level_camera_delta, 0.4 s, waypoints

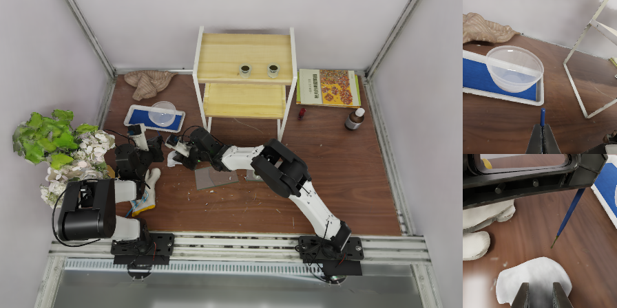R -224 929 472, -82 53 23, 27 0 96, 23. L -278 854 503, 28 32 90, 93 -33 -18, 2. Camera 949, -2 89 46, 100 2 0

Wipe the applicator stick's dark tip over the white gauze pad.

R491506513499501499499 L515516497500500500498
